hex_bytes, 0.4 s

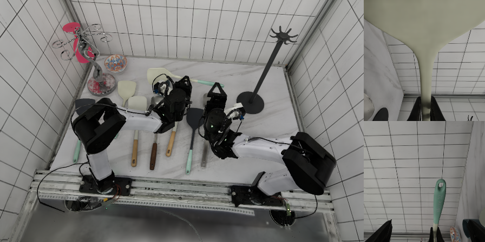R 144 631 504, 13 -1 99, -1 100 1, 90. L 35 647 587, 23 3 97, 3 -100 3, 10. Camera 867, 2 86 51, 100 -3 0

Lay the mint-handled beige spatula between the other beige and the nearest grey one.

AC87A175D80B7F97FB001A927227549C668498BFFF
